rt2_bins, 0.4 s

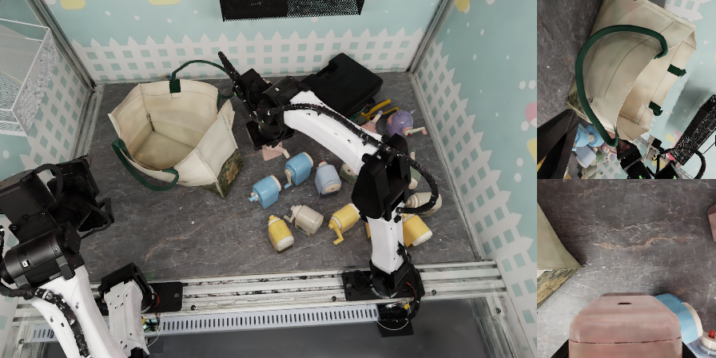R 355 -30 165, 33 5 -94, 33 -94 7, 55. L 186 332 280, 83 3 -56, 55 15 82, 94. Camera -158 1 873, 49 -3 -87, -6 -100 0

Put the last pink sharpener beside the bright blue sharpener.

0 186 92 101 133 109 144 215 128 128 128 128 128 128 0
